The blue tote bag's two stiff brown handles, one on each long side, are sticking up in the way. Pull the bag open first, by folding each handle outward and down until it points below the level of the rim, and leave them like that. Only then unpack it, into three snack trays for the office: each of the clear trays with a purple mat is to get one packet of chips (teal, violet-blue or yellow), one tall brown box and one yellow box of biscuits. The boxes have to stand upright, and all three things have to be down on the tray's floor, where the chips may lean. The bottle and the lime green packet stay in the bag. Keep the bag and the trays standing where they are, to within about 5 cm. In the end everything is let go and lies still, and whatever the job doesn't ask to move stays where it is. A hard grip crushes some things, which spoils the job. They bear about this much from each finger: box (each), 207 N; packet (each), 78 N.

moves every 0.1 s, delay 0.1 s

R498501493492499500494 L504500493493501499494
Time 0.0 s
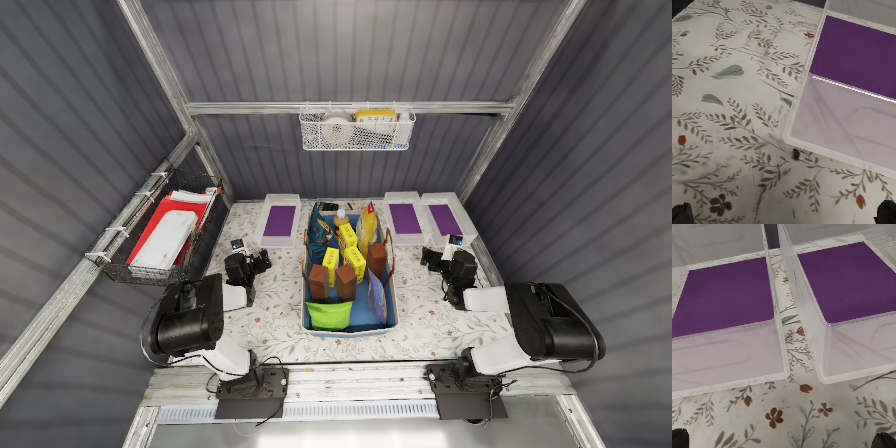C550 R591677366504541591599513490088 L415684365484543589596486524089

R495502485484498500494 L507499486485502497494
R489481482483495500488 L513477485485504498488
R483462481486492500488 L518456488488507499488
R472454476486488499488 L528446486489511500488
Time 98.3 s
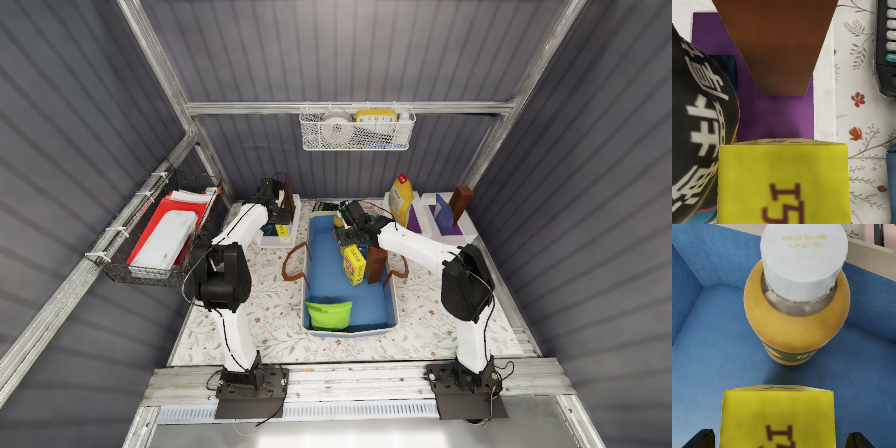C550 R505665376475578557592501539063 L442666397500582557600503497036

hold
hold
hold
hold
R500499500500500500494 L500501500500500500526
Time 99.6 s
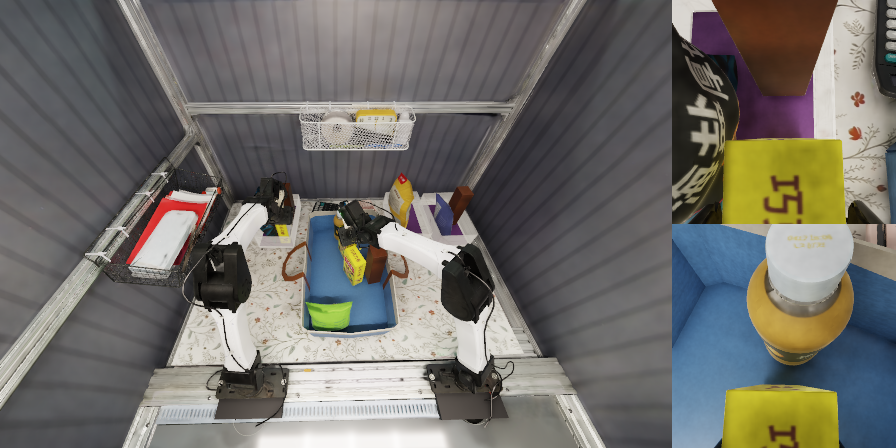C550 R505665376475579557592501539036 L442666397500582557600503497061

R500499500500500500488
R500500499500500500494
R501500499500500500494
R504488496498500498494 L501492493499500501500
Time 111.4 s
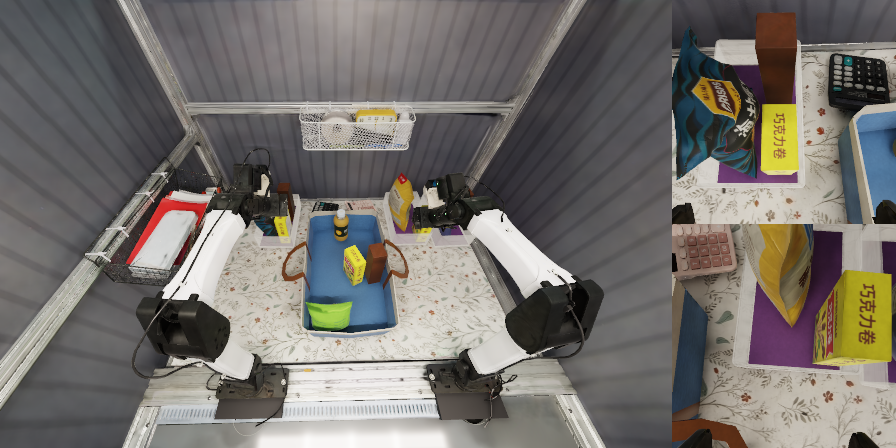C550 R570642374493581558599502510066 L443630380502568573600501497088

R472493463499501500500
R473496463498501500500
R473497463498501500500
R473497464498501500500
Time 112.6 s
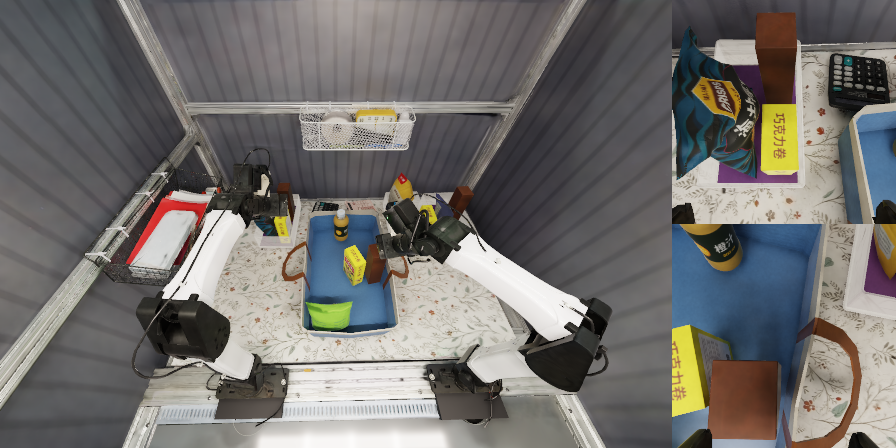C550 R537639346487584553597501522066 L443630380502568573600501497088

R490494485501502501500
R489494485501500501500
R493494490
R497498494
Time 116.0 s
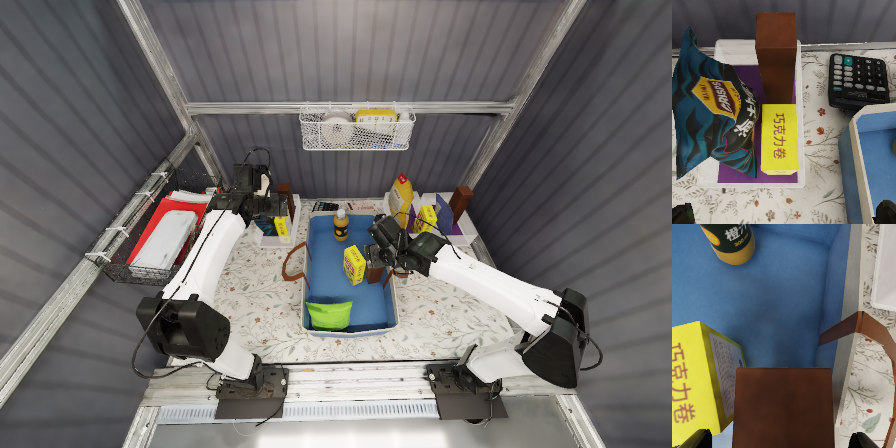C550 R530651346486582555598502522066 L443630380502568573600501497088

R498514508
R498514507
R500515506
R500515506
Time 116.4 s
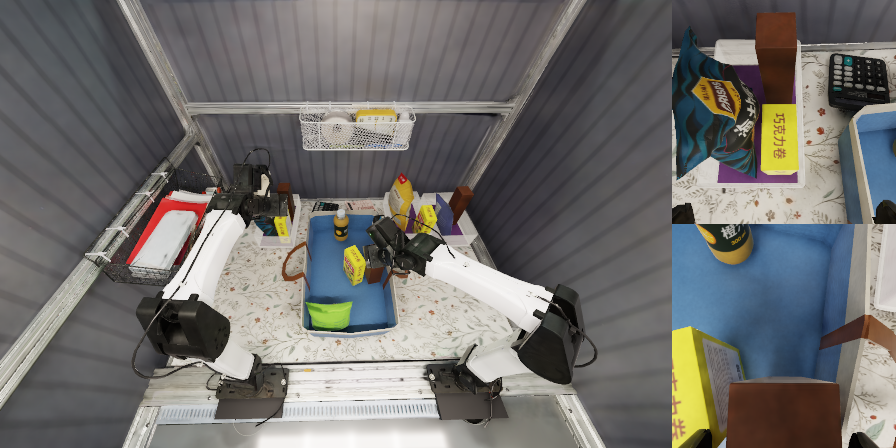C550 R529654347487582555598502521066 L443630380502568573600501497088

R499512505
R498509505
R498507504
R499507503
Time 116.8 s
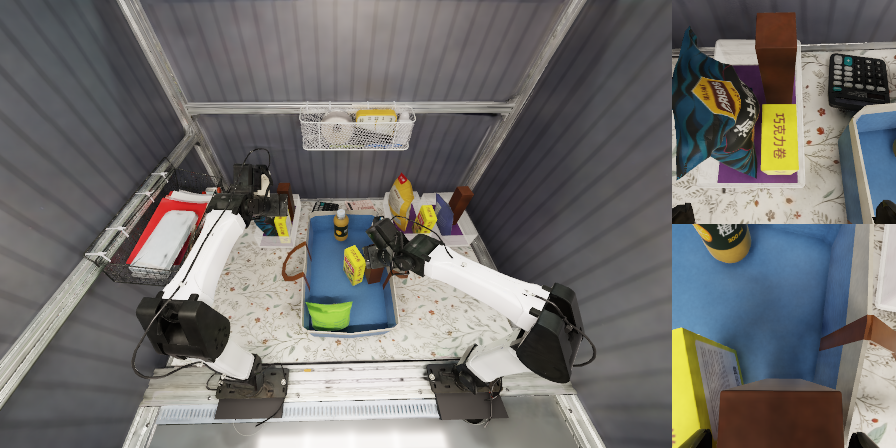C550 R529655348487582555598501521066 L443630380502568573600501497088

R499507503
R499507503497499499500
R500506502
R499503502
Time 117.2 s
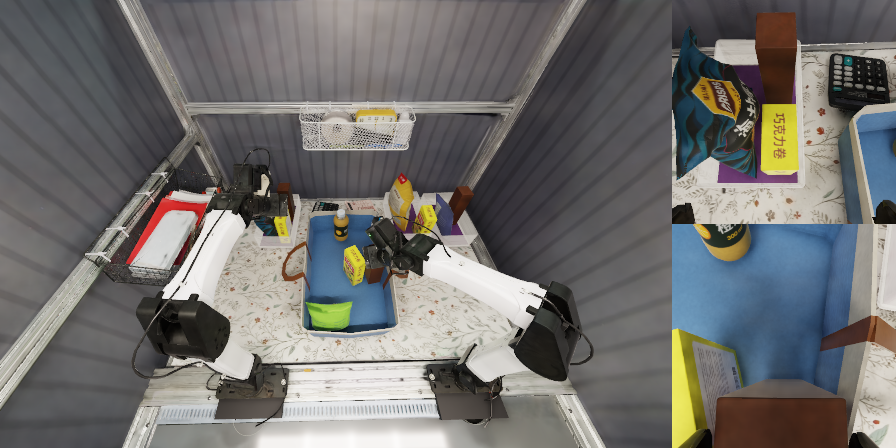C550 R529657348487583554598501522066 L443630380502568573600501497088

R499498501
R499496501
R500496501
R500497501
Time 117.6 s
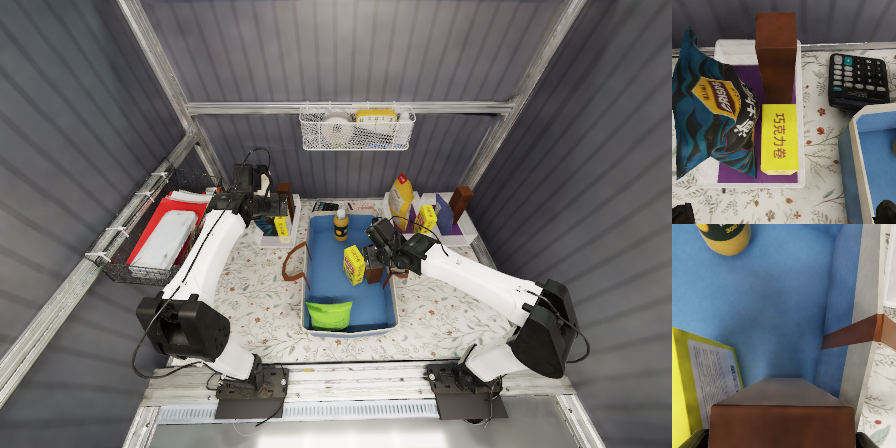C550 R529658348487584553597501522066 L443630380502568573600501497088

hold
hold
hold
R501500500500500500494
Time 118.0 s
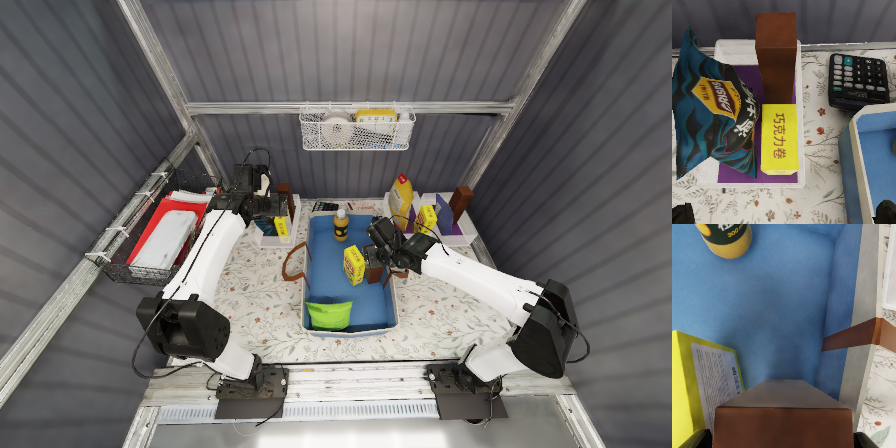C550 R529657349487584553597502522066 L443630380502568573600501497088

R500500500500500500494
R500500500500500500488
R500500499500500500488
R500500499500500500488
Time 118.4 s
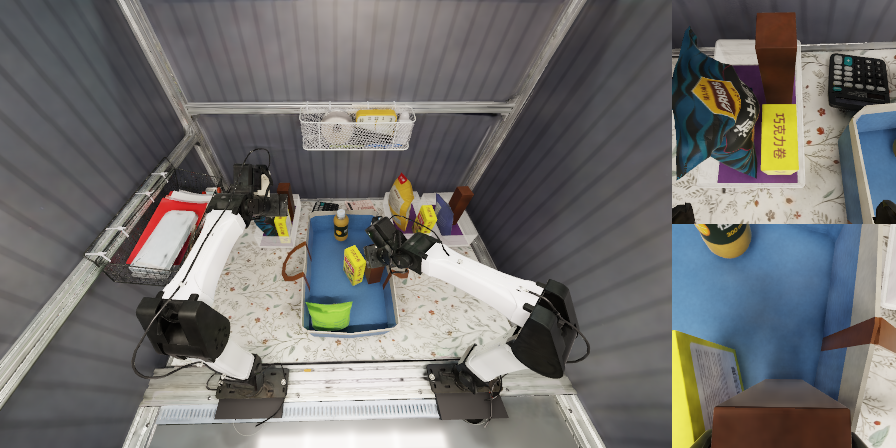C550 R529657349487584553597501522054 L443630380502568573600501497088

R500500500500500500488
R500500500500500500488
R500500500500500500488
R500500500500500500488
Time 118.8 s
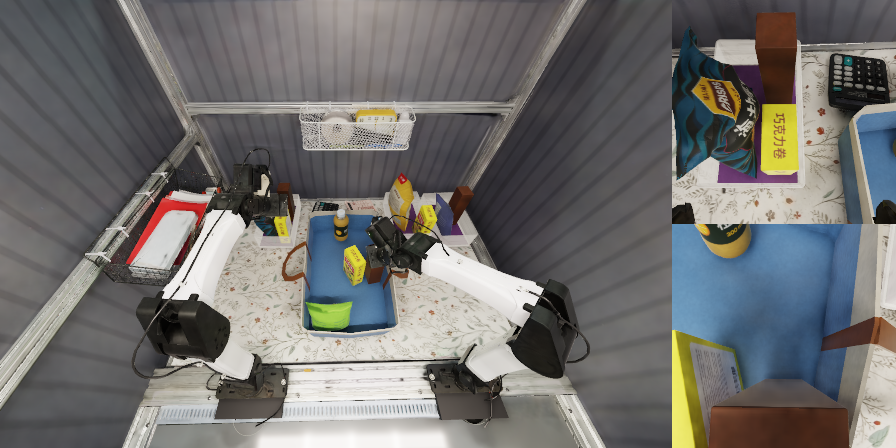C550 R529657349487584553597501522041 L443630380502568573600501497088

R500500500500500500494
R500500500500500500494
R502487497499500499494
R505475495498500498504
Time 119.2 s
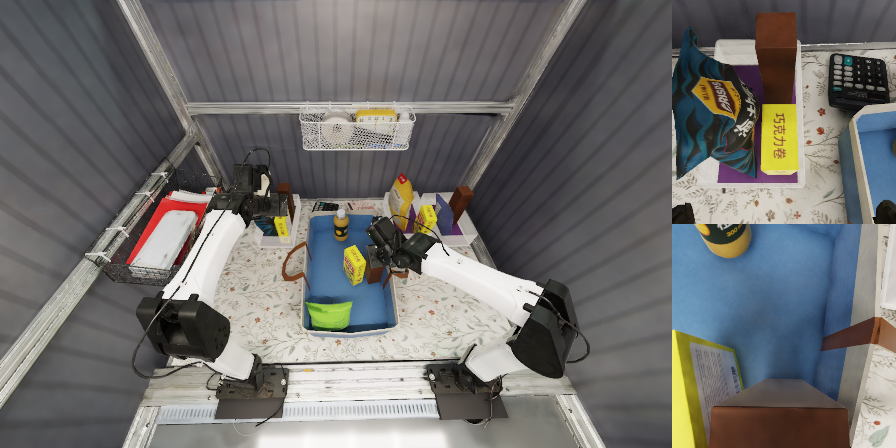C550 R529657348487584553597501522041 L443630380502568573600501497088

R503460497
R500450502502500501500
R499448505504501503500
R499451507505501503500
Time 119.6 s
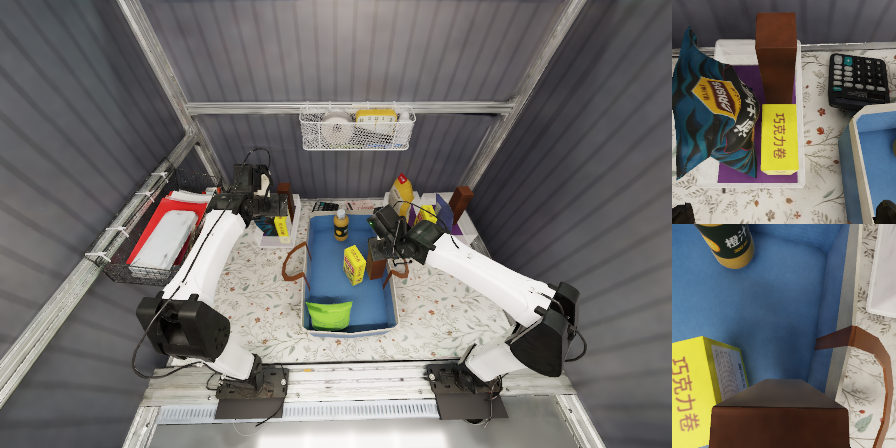C550 R529645349487584553597501522041 L443630380502568573600501497088

R500452511506501505500
R500451516507502506500
R504450518507502506500
R507449519507502506500
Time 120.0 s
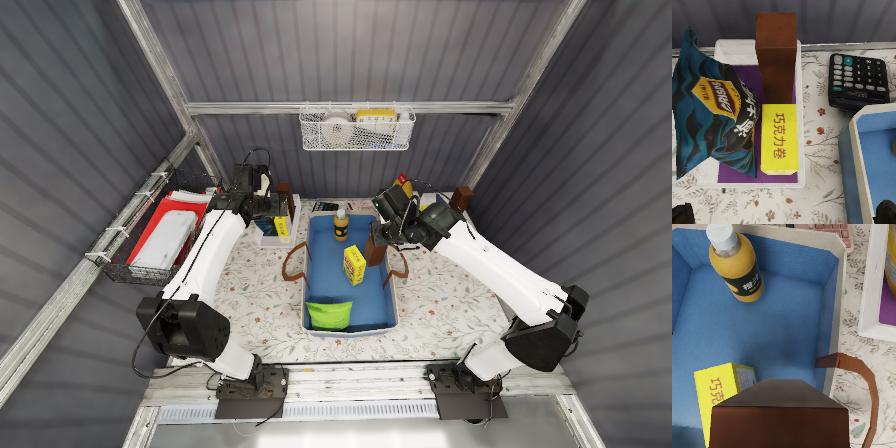C550 R529629352483580557598505521041 L443630380502568573600501497088

R512452520507502505500
R517455521506502504500
R523464523506502501500
R526470524506501499500
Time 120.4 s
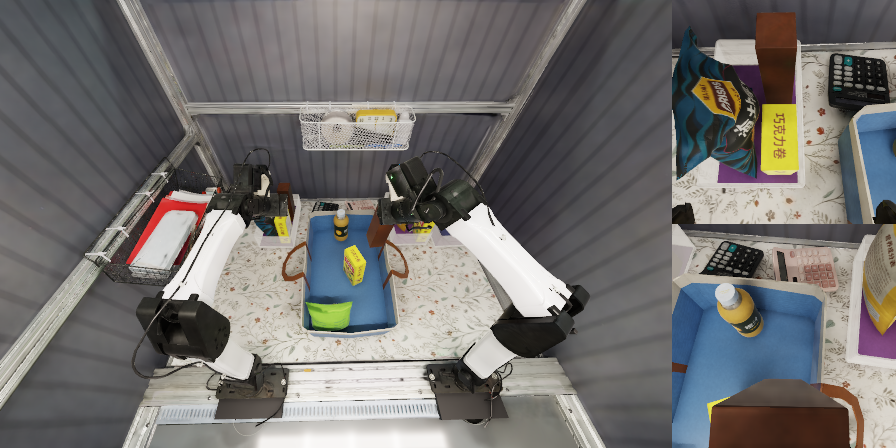C550 R534612361481575564598510517041 L443630380502568573600501497088

R519482516505500499500
R522488516505500498500
R526492518506501498500
R530491521507501498500
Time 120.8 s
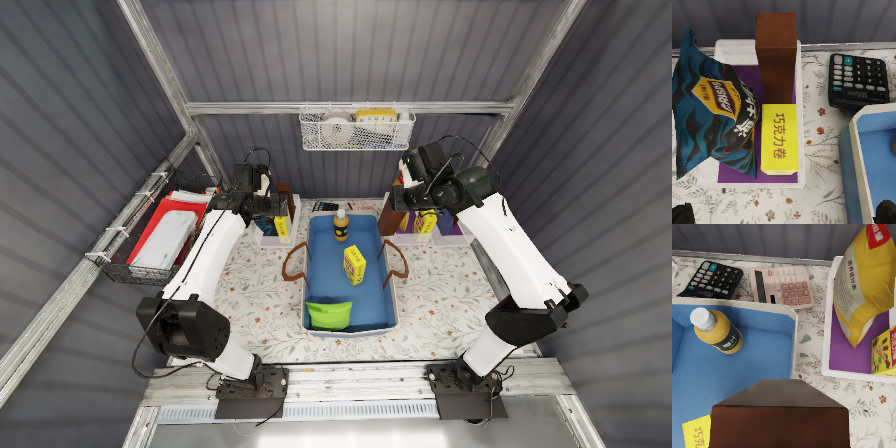C550 R542610366485574565599506515041 L443630380502568573600501497088

R532498525508502499500
R529501526509502501500
R523501525511501503500
R520499524512500504500
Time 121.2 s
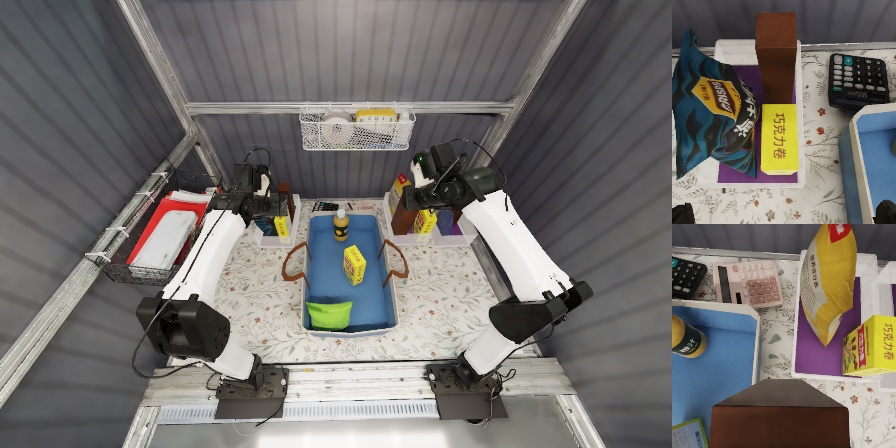C550 R554617372492577563599502510041 L443630380502568573600501497088

R516495523514500505500
R512492522515500506500
R509489520514500506500
R504483517514499505500
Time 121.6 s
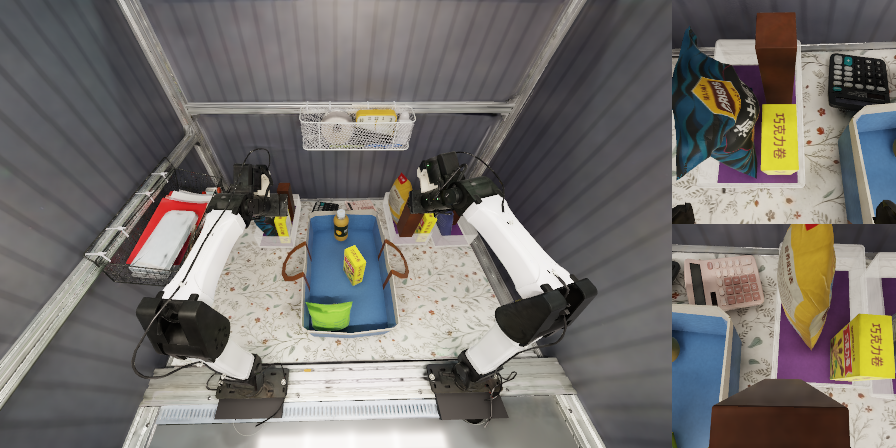C550 R561626377493577563600503508041 L443630380502568573600501497088

R502481514513499505500
R502482512513500504500
R503485510511500504500
R503484509511500503500
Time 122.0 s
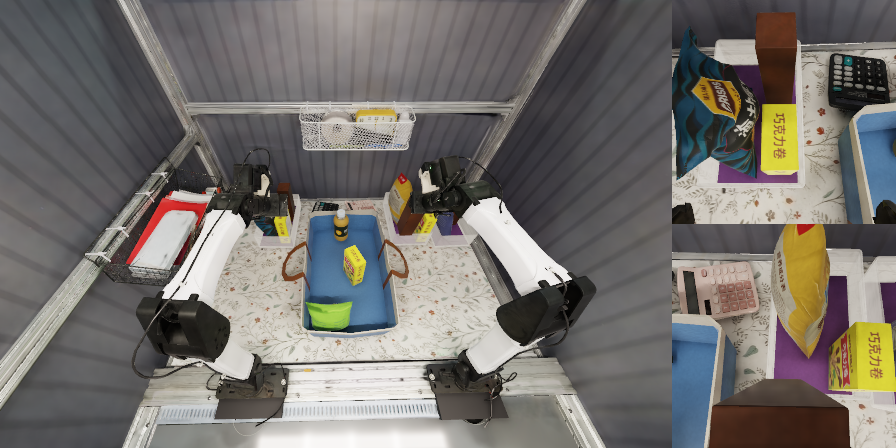C550 R563629380493576565600504507041 L443630380502568573600501497088

R503482509511500503500
R502481509511500503500
R502482508511500503500
R503483508510500503500
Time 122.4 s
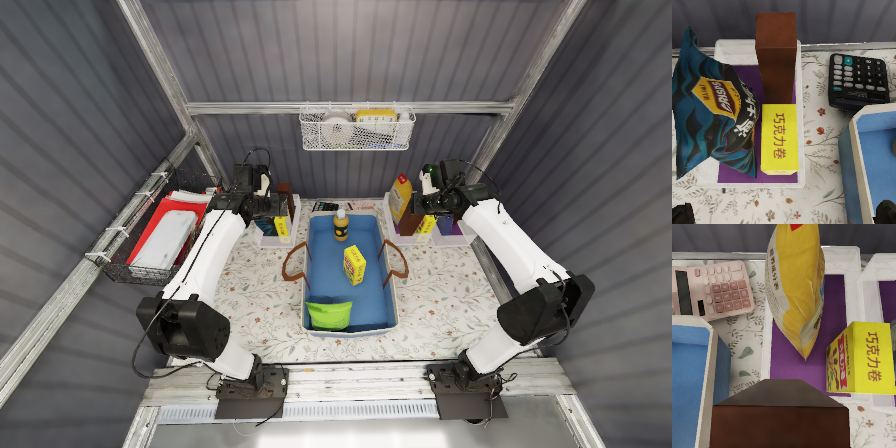C550 R565631381493576565600504506042 L443630380502568573600501497088

R501481507510500503500
R500478506510500503500
R498477506511499503500
R498478505510499503500
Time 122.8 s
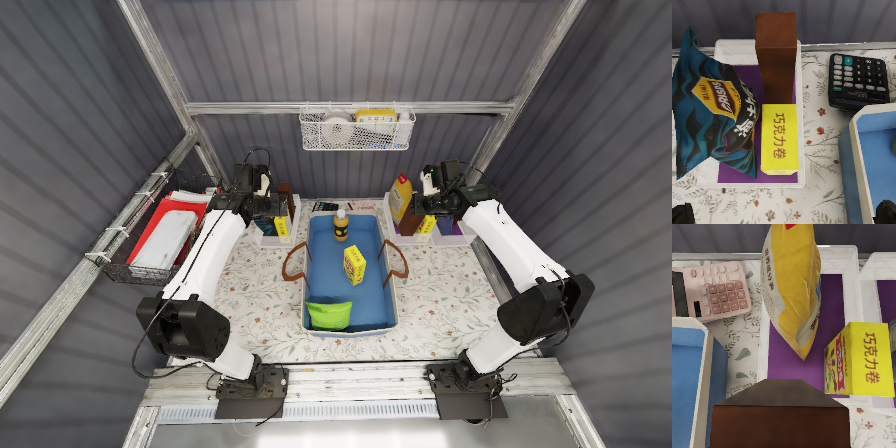C550 R566632382493575565600504505042 L443630380502568573600501497088

R499478505510499503500
R499477504510500502500
R499479504509500502500
R499483504507500501500
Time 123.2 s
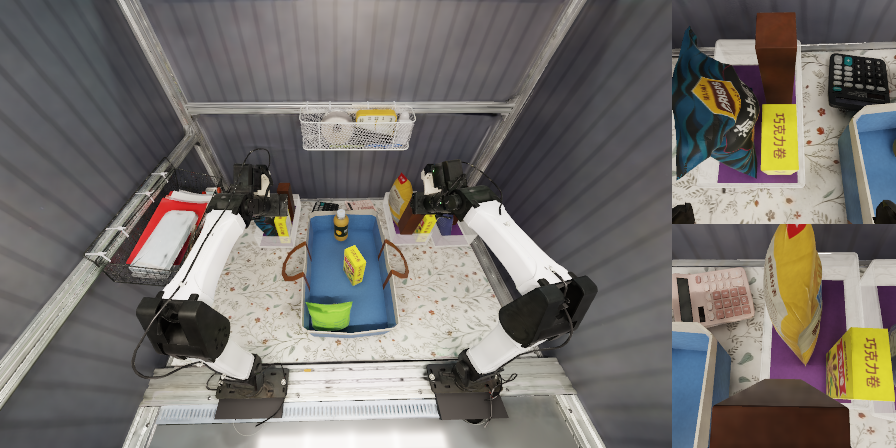C550 R565630382492573568600506506042 L443630380502568573600501497088

R499491504505500501500
R499499503
R499502501
hold
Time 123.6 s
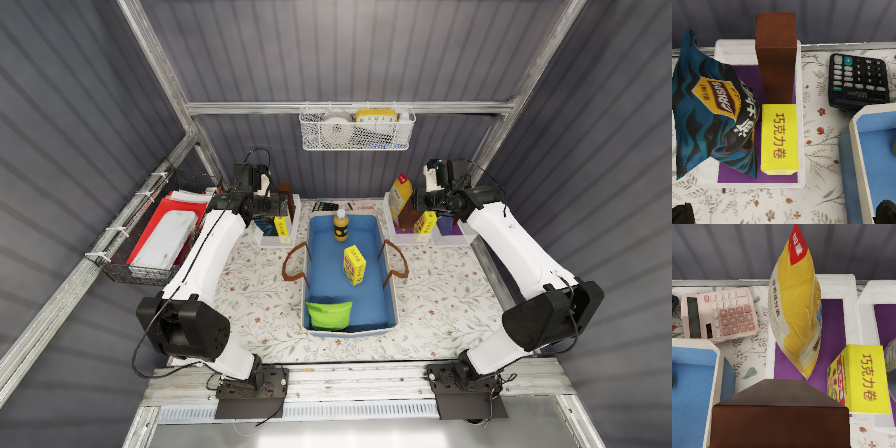C550 R565627383491569572600506506042 L443630380502568573600501497088

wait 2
R499503505
R498505511
R497511518498500499500
R495517523497500499500
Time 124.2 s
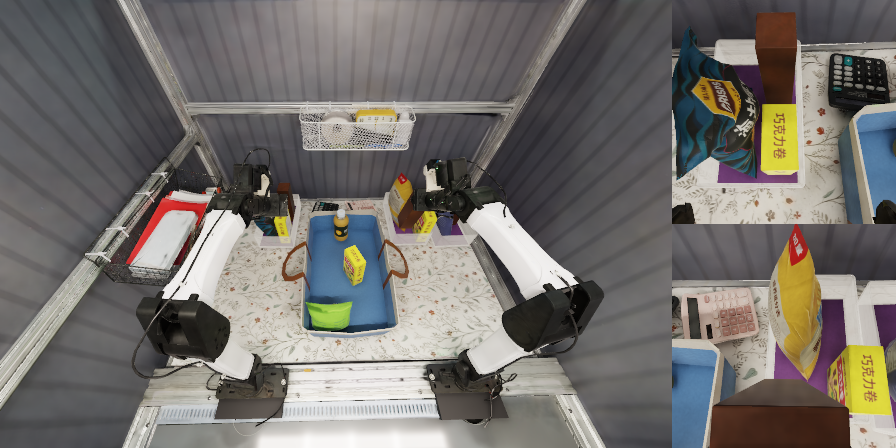C550 R565627383491569572600506507042 L443630380502568573600501497088

R495527524494500498500
R496533520492500498500
R497536517491500498500
R497538516491500498500
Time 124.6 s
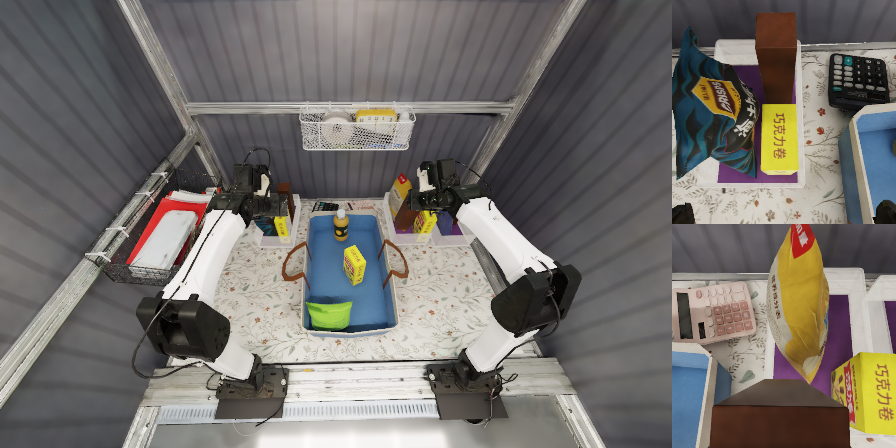C550 R564634389492573568600506506042 L443630380502568573600501497088

R498538514491500498500
R498535512492500498500
R498529511493500499500
R499523510495500499500
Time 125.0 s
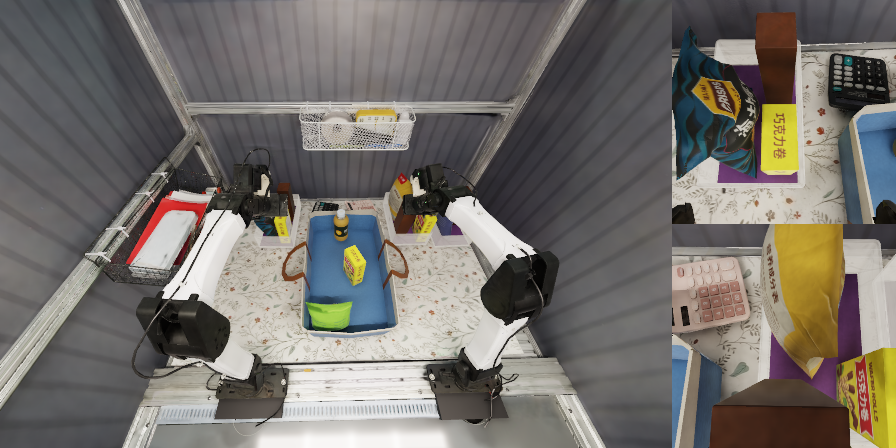C550 R563645392493578562600504506042 L443630380502568573600501497088

R499519509496500499500
R499517508496500499500
R499517508496500499500
R500516507496500499500
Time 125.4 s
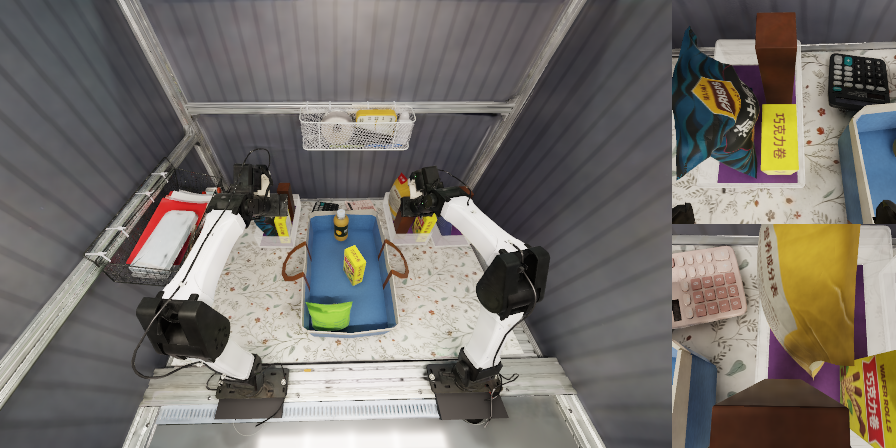C550 R563650394494580560600504506042 L443630380502568573600501497088

R500516506496500499500
R500515506496500499500
R500516507496500499500
R500515506496500499500
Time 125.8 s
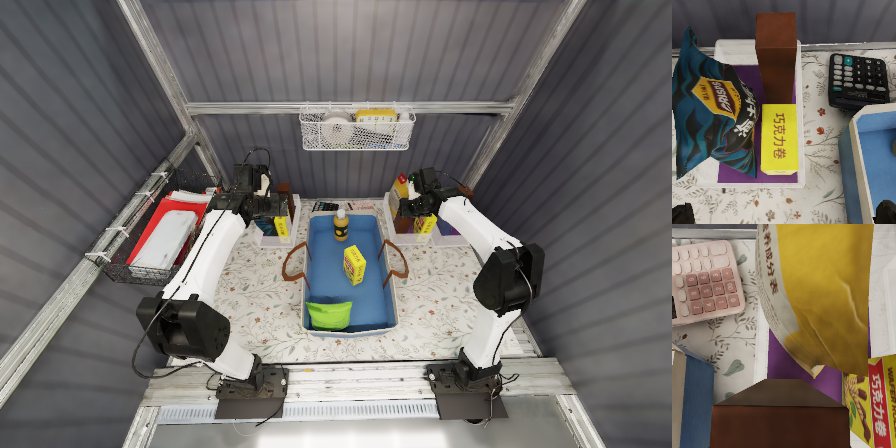C550 R563652394494581558600503506042 L443630380502568573600501497088

R500512505497500499500
R501510504
R501508503
R500508503
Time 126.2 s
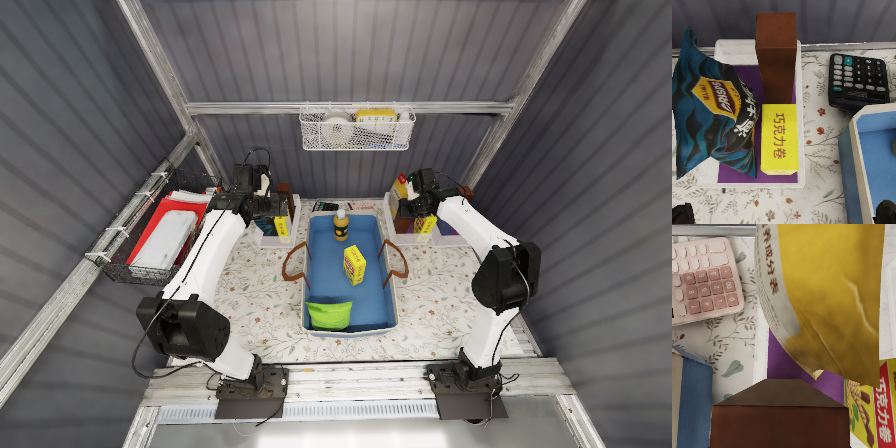C550 R562653395494581558600503506042 L443630380502568573600501497088

R501509503
R501508502
R501507500
R502504498
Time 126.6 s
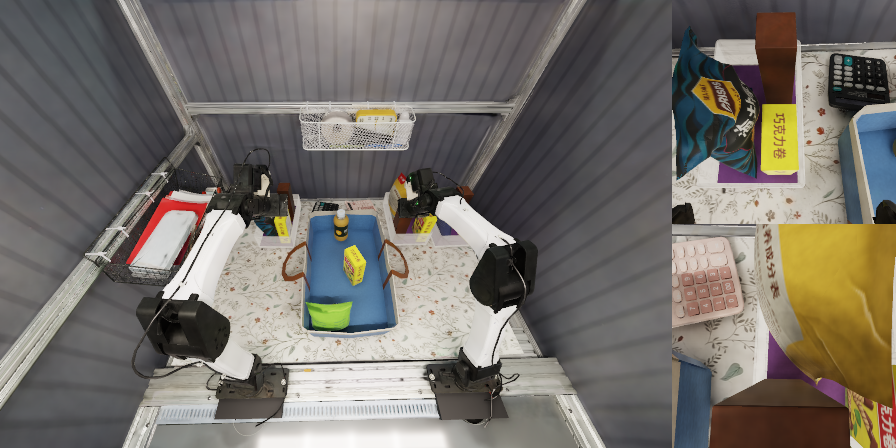C550 R562655396494582557600503506042 L443630380502568573600501497088

R502501498
R501500498
hold
hold
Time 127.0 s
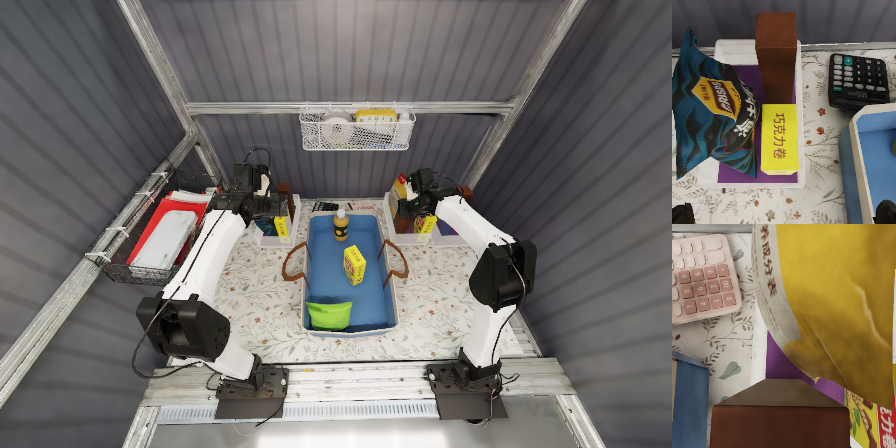C550 R562655396494582557600503506042 L443630380502568573600501497088

hold
hold
hold
hold
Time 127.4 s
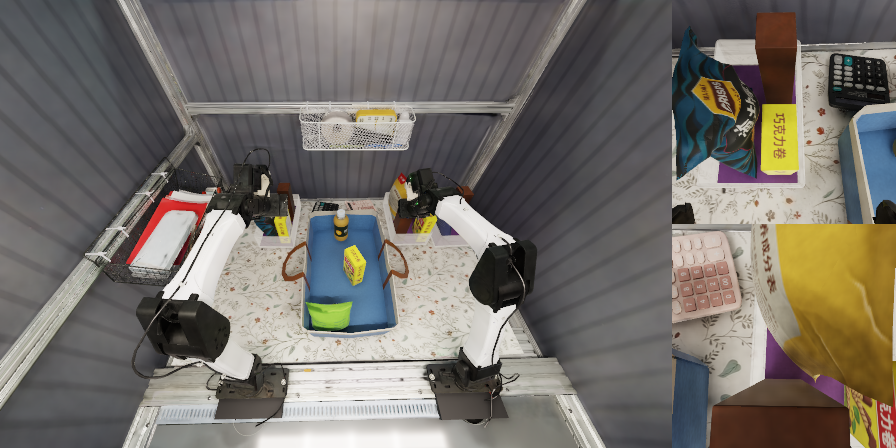C550 R563655396494583556600503506042 L443630380502568573600501497088

hold
R500501500500501500526
R500500500500501500526
R500501500500501500516
R500502499
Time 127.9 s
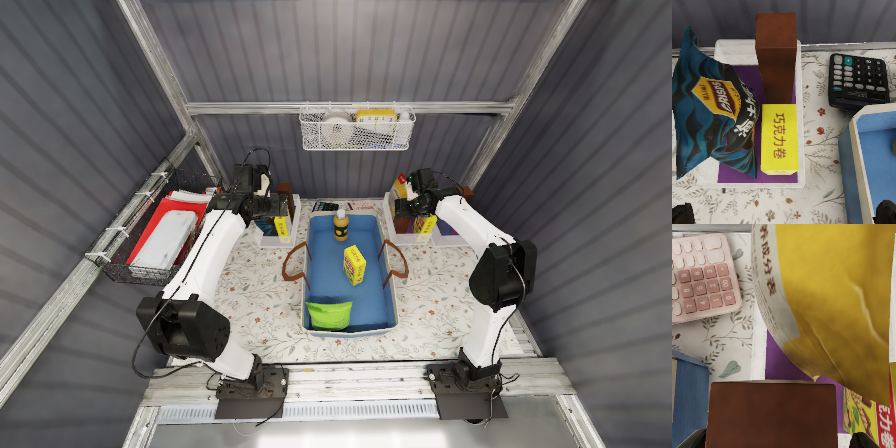C550 R563655396495582557600503506067 L443630380502568573600501497088

R500503499
R500503499
R500494489497500500500
R500485479495500500500
R499473472495499500500
R500460468497499500500
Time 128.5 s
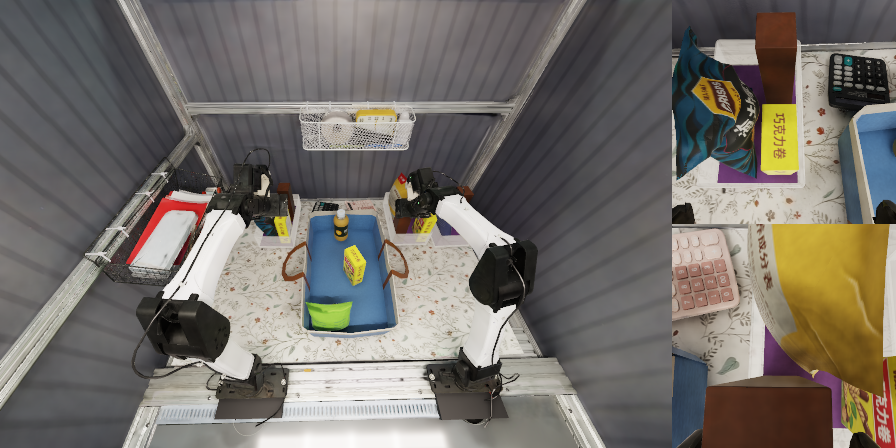C550 R563655394495584555600502505067 L443630380502568573600501497088

R494451465500498500500
R489449464503497501500
R481464462502495501500
R477479460500494500500
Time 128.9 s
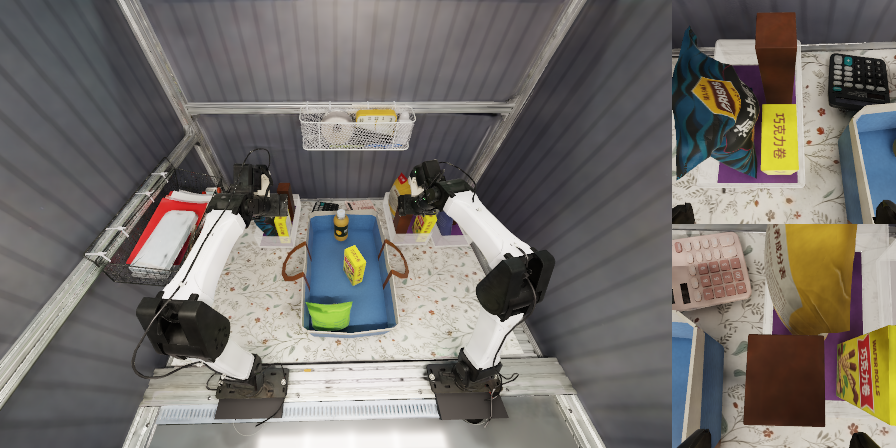C550 R561642387494583556600503507067 L443630380502568573600501497088

R473494458498493499500
R471504457496493499500
R472505459496493499500
R472502461498493499500
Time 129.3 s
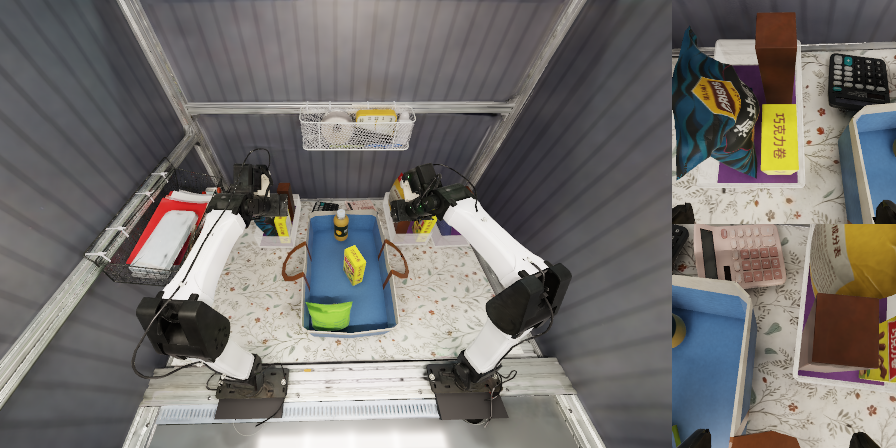C550 R551639376489582556599503516067 L443630380502568573600501497088

R472500462499493499500
R471500462500492500500
R481499473500495500500
R482502474500495500500
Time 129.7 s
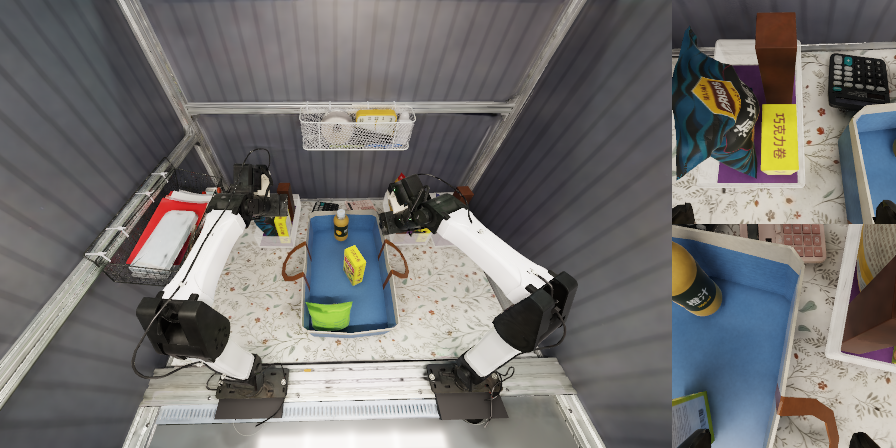C550 R540640365484583553597502525067 L443630380502568573600501497088

R479504474500495500500
R473507467500493500500
R478503474500494500500
R480503475501494501500
